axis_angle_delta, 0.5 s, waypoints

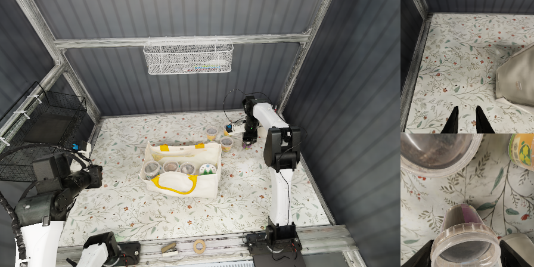R 463 -303 79, 8 -6 -99, 98 -20 9, 69. L 225 322 262, 75 0 -66, 0 -100 0, 21. Camera -115 -22 825, 64 -4 -76, -7 -100 -1

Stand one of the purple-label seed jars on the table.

right position: 1.9 -0.4 -0.2; rotation: -0.20 -0.98 0.01 5.5; gripper: 6.3
left position: 0.0 0.0 0.0; rotation: 0.19 0.55 0.81 0.2; gripper: 2.1
